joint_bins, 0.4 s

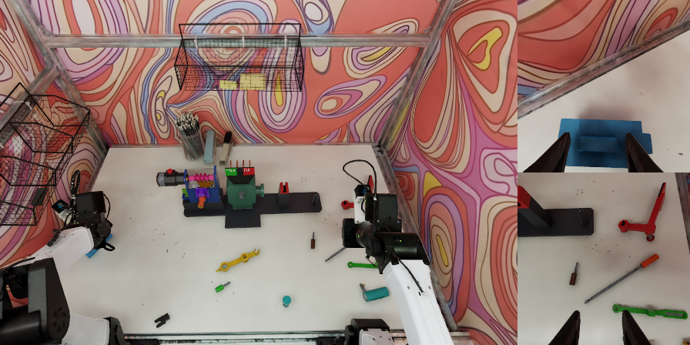R joints -1 53 51 -50 0 -1, 256 -309 183, 61 0 -79, -1 -100 -1, 39. L joints 13 82 42 -14 -32 -36, 308 464 85, 36 62 -70, 86 -51 0, 52. Camera -129 -56 880, 64 0 -77, -1 -100 0

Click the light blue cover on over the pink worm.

128 128 128 128 128 128 105 128 128 128 129 128 128 142
